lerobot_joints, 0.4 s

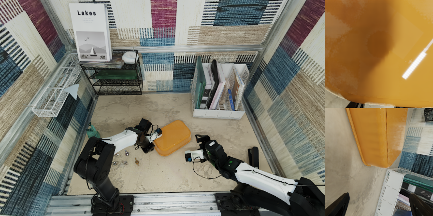R joints 40 59 20 6 18 -79, 266 -144 99, 78 28 -55, 52 19 83, 88. L joints -26 97 53 -30 8 28, 292 132 20, 17 -26 -95, -82 -57 1, 42. Camera -106 52 891, 62 0 -78, -2 -100 -1
{"right_j1.pos": 40.4, "right_j2.pos": 59.0, "right_j3.pos": 19.5, "right_j4.pos": 5.7, "right_j5.pos": 17.6, "right_j6.pos": -79.2, "right_grip.pos": 99, "left_j1.pos": -26.2, "left_j2.pos": 96.7, "left_j3.pos": 53.1, "left_j4.pos": -29.8, "left_j5.pos": 8.4, "left_j6.pos": 27.7, "left_grip.pos": 47}

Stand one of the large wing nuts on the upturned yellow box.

{"right_j1.pos": 40.4, "right_j2.pos": 59.0, "right_j3.pos": 19.5, "right_j4.pos": 5.7, "right_j5.pos": 17.6, "right_j6.pos": -79.2, "right_grip.pos": 100, "left_j1.pos": -26.8, "left_j2.pos": 89.7, "left_j3.pos": 65.6, "left_j4.pos": -49.5, "left_j5.pos": 8.2, "left_j6.pos": 27.7, "left_grip.pos": 41}
